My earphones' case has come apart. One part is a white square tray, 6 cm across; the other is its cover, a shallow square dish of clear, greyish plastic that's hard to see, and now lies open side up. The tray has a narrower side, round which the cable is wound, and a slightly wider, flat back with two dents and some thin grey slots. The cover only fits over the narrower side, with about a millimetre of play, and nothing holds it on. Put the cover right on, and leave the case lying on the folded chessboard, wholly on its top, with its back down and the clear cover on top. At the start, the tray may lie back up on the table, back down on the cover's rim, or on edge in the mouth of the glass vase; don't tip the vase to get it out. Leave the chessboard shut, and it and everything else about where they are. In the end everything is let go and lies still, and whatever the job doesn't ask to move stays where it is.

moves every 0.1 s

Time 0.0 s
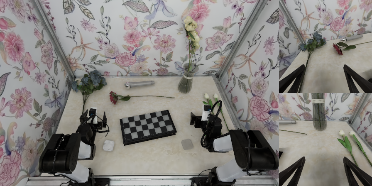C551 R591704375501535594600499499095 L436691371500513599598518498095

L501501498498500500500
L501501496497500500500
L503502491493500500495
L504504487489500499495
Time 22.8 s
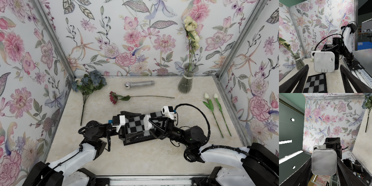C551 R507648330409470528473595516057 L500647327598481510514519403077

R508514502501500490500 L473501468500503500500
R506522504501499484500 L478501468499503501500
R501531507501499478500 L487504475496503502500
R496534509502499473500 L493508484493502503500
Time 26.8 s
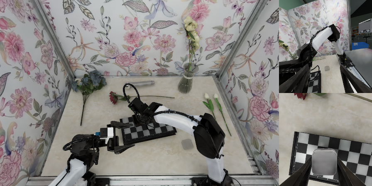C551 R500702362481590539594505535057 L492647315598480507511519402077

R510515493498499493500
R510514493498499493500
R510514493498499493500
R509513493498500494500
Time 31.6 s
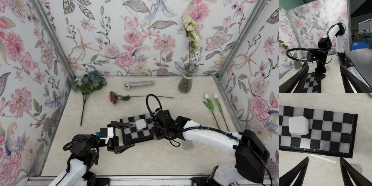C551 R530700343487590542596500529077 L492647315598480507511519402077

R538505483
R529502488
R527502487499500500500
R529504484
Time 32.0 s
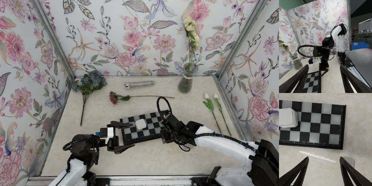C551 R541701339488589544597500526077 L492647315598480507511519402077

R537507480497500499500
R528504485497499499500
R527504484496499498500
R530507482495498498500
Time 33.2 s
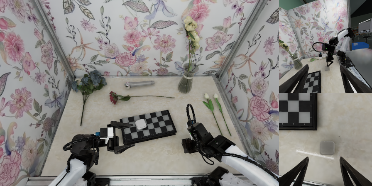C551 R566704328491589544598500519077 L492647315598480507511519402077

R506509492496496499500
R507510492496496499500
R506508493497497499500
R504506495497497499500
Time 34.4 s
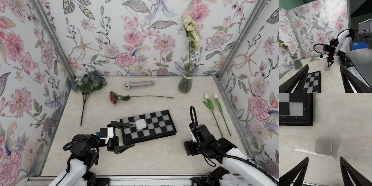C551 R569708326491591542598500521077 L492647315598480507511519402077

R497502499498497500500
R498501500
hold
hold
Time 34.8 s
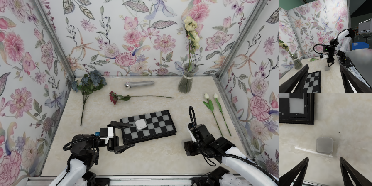C551 R569708326491591539597500523077 L492647315598480507511519402077

R500498501
R500498501
R500498501
R500498501
R500498501
R500498501
R499502505501502501500
R498506508501504501500
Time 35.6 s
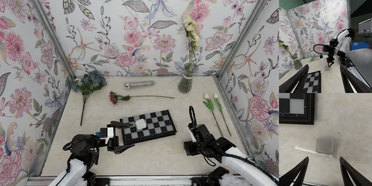C551 R569708327490591540597500523077 L492647315598480507511519402077

R497514512501505500500
R497519513501506500500
R499521511501506500500
R500519509501505500500
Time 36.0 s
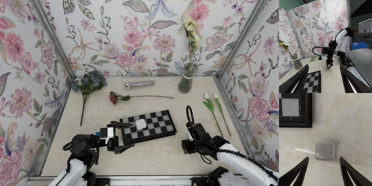C551 R568713330491591540598501520077 L492647315598480507511519402077

R500514509502504500500
R501513508501503500500
R502514505501503499500
R503514503
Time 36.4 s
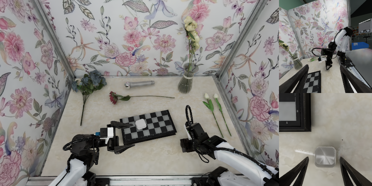C551 R567716332491591541598501519077 L492647315598480507511519402077

R503511501
R504511501
R503512502
R504512500499502499495
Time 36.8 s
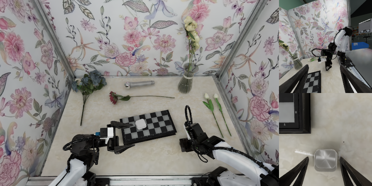C551 R566717334491590542598501518077 L492647315598480507511519402077

R504510498499502498495
R504507497499502499492
R504506497499501499492
R505507496498502498492
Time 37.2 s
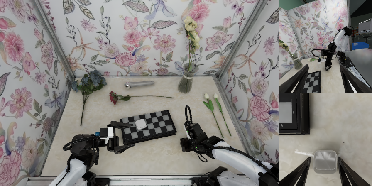C551 R566718334491590543598501518066 L492647315598480507511519402077

R504507496498501498492
R503506496498501498492
R503505497499501499492
R503503498499501499492
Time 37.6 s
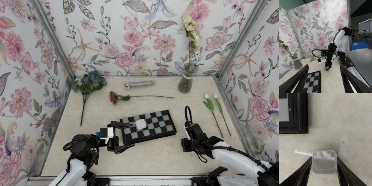C551 R567719334492590542598501517059 L492647315598480507511519402077

R503503498499501499495
R502503497499501499495
R502503497499500499506
R502503497
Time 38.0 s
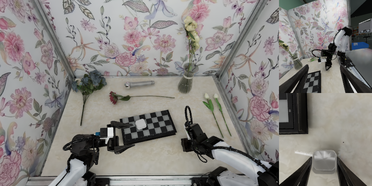C551 R567719334492590543599501517059 L492647315598480507511519402077

R503503497
R502503497
R502503496
R501503496
R502503496
R502503496
R502503496
R502503496
R502503496
R502503496
R501503496
R502499496 L502502503499500500500
R502495496 L504503505497499499500
R500486496498500500500 L509507512494497498500
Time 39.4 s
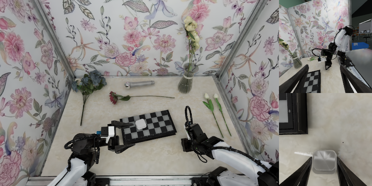C551 R567719334492590543599501516059 L493648316598481508511516402077

R498478496498499502500 L512508516493495496500
R493466498497499507500 L518509521491494494500
R486456503499499512500 L520508524491493493500
R477453504499499519500 L519501521494493492500
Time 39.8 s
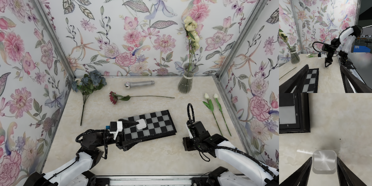C551 R567712333490591540599505515059 L500656323598483514514501401077

R472456501498498523500 L516493517497493492500
R469460498496498527500 L511483509502494492500
R466460498495497529500 L508478505505496492500
R463457499496497531500 L504478504505497493500
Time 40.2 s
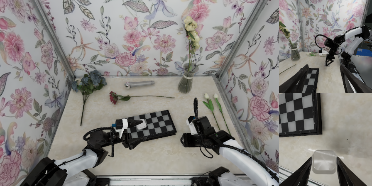C551 R561704332471589536596526513059 L504657326596481519519496402077

R461454499497496533500 L502480503505498495500
R460452499498496533500 L501482501505499495500
R460451500498497534500 L501483499505500496500
R460449501499497534500 L501484499505500496500
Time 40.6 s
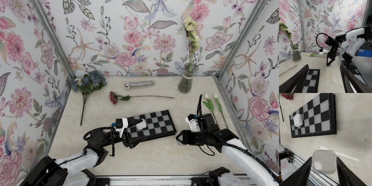C551 R553697331449581530586551509059 L504657327596480521520496402077

R461447502500497535500 L501484499504500496500
R461443504501497535500 L501486498504500496500
R461441504502497535500 L501490498503500498500
R462441504502496535500 L500495499
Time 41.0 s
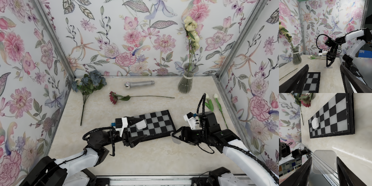C551 R544688331429565528568573504059 L504653327595477520520499402077

R463442503502496535500 L500497500
R464444501501496535500
R464446498501496535500
R464443498501496535500
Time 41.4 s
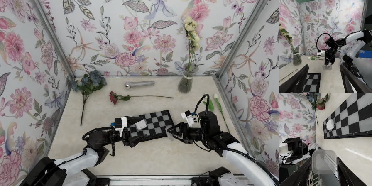C551 R535680332414544527545589499059 L504652327595476520520500402077

R466440499503496535500
R467437500503496535500
R469436499504496534500
R477444499505496527500
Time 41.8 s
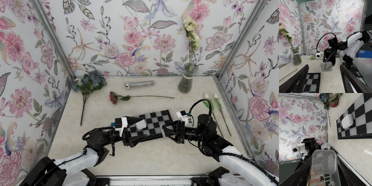C551 R526671331406521526520598493059 L504653327595476520520500402077

R481446499506497525500
R484449499507498523500
R484454498507498521500
R488459498507499518500
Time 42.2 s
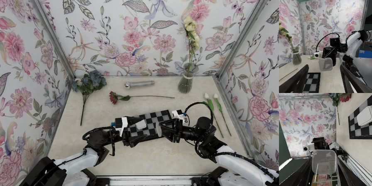C551 R521665331403505524503600491059 L504653327595477520520499402077

R491460499508499516500
R493462498508499515500
R493465498507499514500
R493468496507499513500
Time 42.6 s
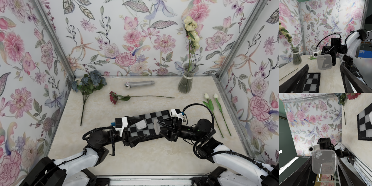C551 R518660332403496525493599490059 L504653327595477520520499402077

R495470496507499511500
R495470496507499511500
R496471497507499510500
R496475496507499509500
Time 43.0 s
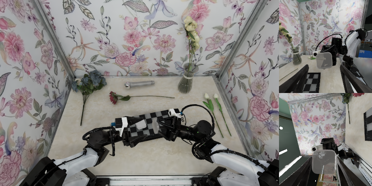C551 R517658332404490526487599490059 L504653327595477520520500402077

R498477496507499507500
R499478496507499506500
R499480496507499505500
R499481496507499505500
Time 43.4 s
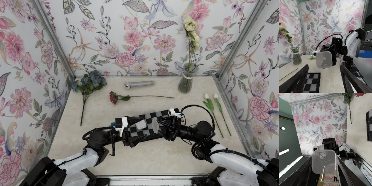C551 R517657332404488526485598490059 L504653327595477520520500402077

R499481496507499504500
R499483496507499504500
R500486498505499503500
R500488498504499502500
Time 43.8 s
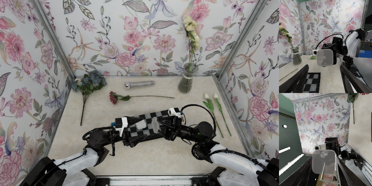C551 R517654331404485525483598494059 L504653327595477520520500402077

R500491500503500501500
R500493499
R500496499
hold
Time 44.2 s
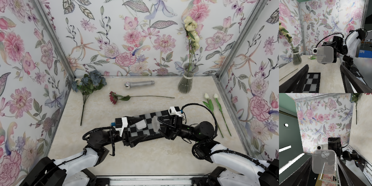C551 R517652331405482525481598496059 L504653327595477520520500402077

R499502500
R499503500
R499503501
R499503501
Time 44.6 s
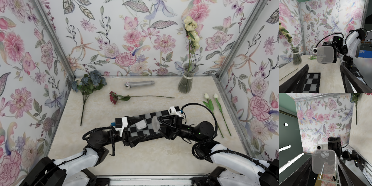C551 R517652331405483524481598497059 L504653327595477520520500402077

R499502501
R500502500
hold
hold
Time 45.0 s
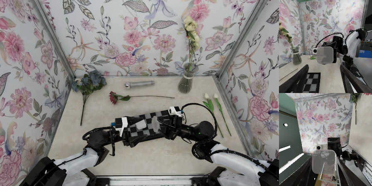C551 R517652331405483525482598496059 L504653327595477520520500402077

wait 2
L504499500500500499500
L509498501499500498500
L516497502
L519496505499500497500
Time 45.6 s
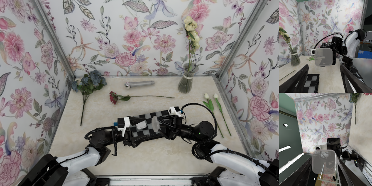C551 R516652331405483525482598496059 L507652326595476518519499402077

L517496506500499497500
L514496506500498498500
L510496505
L509495504
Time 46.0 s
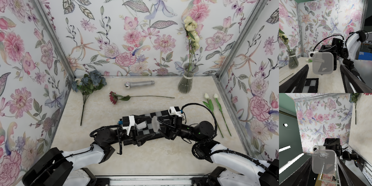C551 R516652331405483525482598496059 L512650327595474518518499402077

L509499505
L509502505
L508504505
L508505505
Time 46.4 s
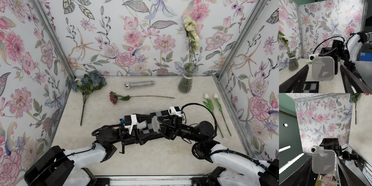C551 R516652331405483525482598496059 L514648328594472518519500402077

L507506504498499501495
L505507504498499502495
L503507503498499502492
L502505502499499501492
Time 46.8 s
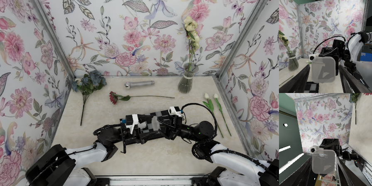C551 R516652331405483525482598496059 L515649328594473519520499402069

L502505502499499501492
L502505502498500501492
L501504502499500501492
L501503501499500501492
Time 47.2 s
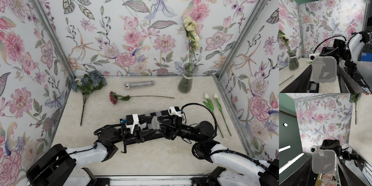C551 R516652331404483524482598496059 L515649329594473520520499402059

L501503500499500501492
L501503500499500501495
L501503500499500501495
L501502500499500501506
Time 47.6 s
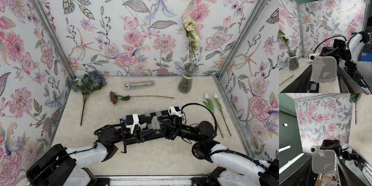C551 R517652331404483524482598496059 L515649329594473520520499402059

L501502500
L501502500
L501502500
L501502500
L500502500
L500502500
L500502500
L500502500
hold
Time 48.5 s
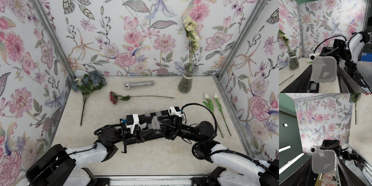C551 R517652331405483525482598496059 L516649329594474520521499402059

L500502500
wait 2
R499500500500499500519
R499499500500499500519
R500499500500499500512
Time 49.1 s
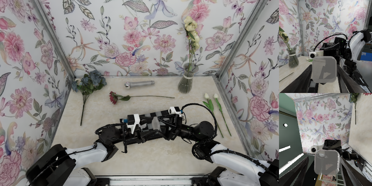C551 R517652331404484525482598496077 L516651329595477521521497402059

L498495499502501498500
L498493498503500497500
L498493498503500497500
R502500501 L498494498503500497500
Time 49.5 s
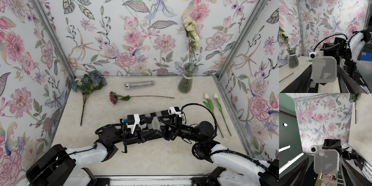C551 R516652330404484524482598496077 L516651329595476521520497402059

R505500500 L498495499
R512502498 L497499499
R519503496 L496501499
R527506491 L493506500498501503500
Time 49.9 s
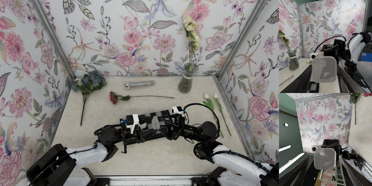C551 R521652331405483525481598497077 L516649329594473520520499402059

R532508489 L491511502496501506500
R530510488 L489516507494500512500
R526511488498498499500 L489521509492500516500
R518510488498497499500 L492527513490501522500
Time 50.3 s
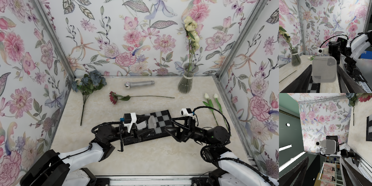C551 R531653329405482526481598499077 L512652331596482521521498402059

R512509490498496499500 L495530516488502525500
R506507493498497500500 L497531518487502527500
R503506495497498500500 L497535517486502529500
R501506496 L495538515485502530500
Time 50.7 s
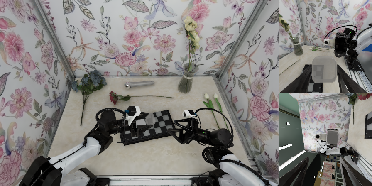C551 R533654327405482524481598498077 L511656338597506522523495403059

R501505498 L494539514485502530500
R501505499 L492541513484502530500
R501506499 L491543511484502531500
R500505499 L489541510484502530500
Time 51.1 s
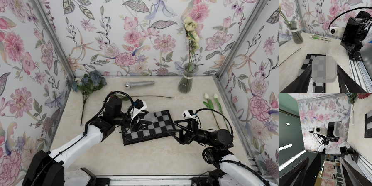C551 R533654326404482524481598497077 L511664344592533519524489403059

R500503500 L488538510485501530500
L486537511486500530500
R500501502 L484536511486500530500
L483534510486500530500
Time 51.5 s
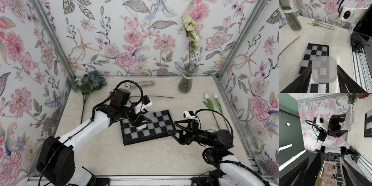C551 R533655326404482524481598497077 L511672351580558513526485405059

L482533509486500530500
L481532508486500530500
L481532507486501531500
L481531506486501531500
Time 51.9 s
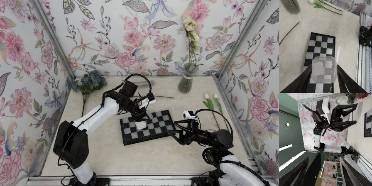C551 R533655326404483524481598496077 L509680359562578507532483407059

L480530504486501530500
L482522496488501523500
L482520492489501520500
L484517491490501518500
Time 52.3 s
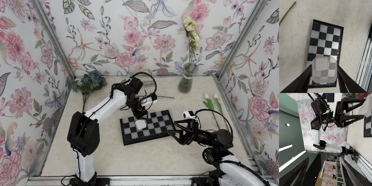C551 R533655327405483524481598496077 L507686362545589501535483408059

L487516495491501516500
L489513494492501513500
L489513492492501511500
L490510491493501510500
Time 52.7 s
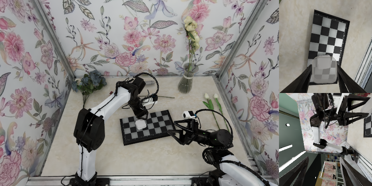C551 R533655327405483524481598496077 L506690364536593497537482409059

L492510493493501509500
L492510493494501508500
L492510492494501507500
L493510491494501506500
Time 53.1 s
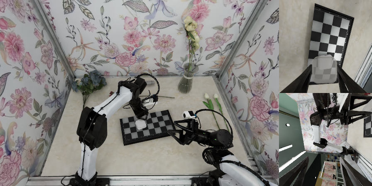C551 R533655327405483524481598496077 L505693364532595495538482409059

L494507491495501505500
L494505491495501504500
L495503491496501504500
L495502491496501504500
L495502491496501504500
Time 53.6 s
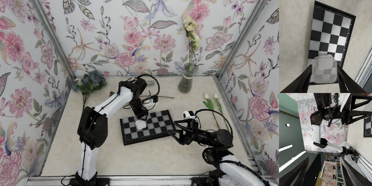C551 R533655327405483524481598496077 L505694364531595495538482409059

L495502491496501503500
L495502493496501503500
L496502495497501502500
L498501497
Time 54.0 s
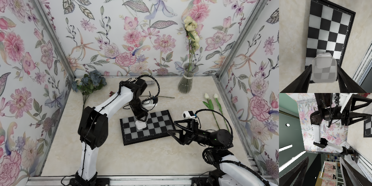C551 R533655327405483524481598496077 L504694362529595491538481409059

L499500499
L500500500
hold
hold
